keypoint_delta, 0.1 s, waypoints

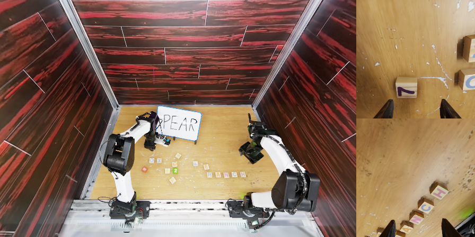R 377 775 339, 0 100 -1, 55 -1 -84, 51. L -163 839 453, -1 100 -1, -14 -1 -99, 52. Camera 891, 0 78 63, 100 0 0

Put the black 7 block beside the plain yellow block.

R500500500497499504503500497 L496499513500500500502500499
